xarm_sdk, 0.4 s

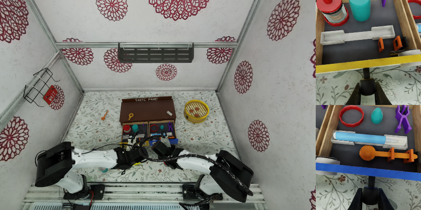R 226 -115 53, 64 11 -76, 18 -98 0, 21. L 210 64 53, 64 -1 -77, -3 -100 -1, 20. Camera -139 -87 894, 64 1 -77, 0 -100 -1
right.set_servo_cartesian([226.0, -115.4, 53.1, 179.7, -40.2, 10.5])
right.set_gripper_position(191)
left.set_servo_cartesian([210.0, 63.5, 52.6, -179.1, -40.0, -2.5])
left.set_gripper_position(186)

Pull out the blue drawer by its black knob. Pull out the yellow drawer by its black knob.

right.set_servo_cartesian([215.7, -116.5, 54.2, 179.5, -39.9, 11.2])
right.set_gripper_position(66)
left.set_servo_cartesian([200.9, 63.5, 55.5, -179.9, -40.0, -3.0])
left.set_gripper_position(62)
